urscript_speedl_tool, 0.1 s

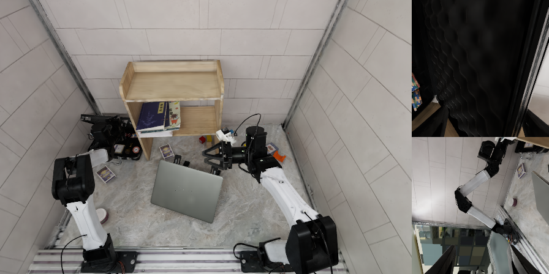R 6 578 399, -99 11 0, 11 98 17, 59. L -448 726 716, 1 21 98, -1 -98 21, 81. Camera 909, 0 76 65, 100 0 0

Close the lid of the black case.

speedl(in_tool([0.000, 0.000, 0.000, 0.00, 0.00, 0.00]), a=5) # right
rq_move(90) # right
speedl(in_tool([0.000, -0.096, -0.078, 0.11, -0.05, 0.02]), a=5) # left
rq_move(51) # left
